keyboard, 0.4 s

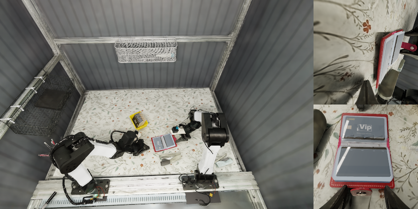R 120 868 413, -68 71 -18, -28 -3 96, 54. L -69 872 341, 75 63 21, 60 -78 18, 0. Camera 886, -1 78 63, 100 1 0

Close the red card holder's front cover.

L> r1
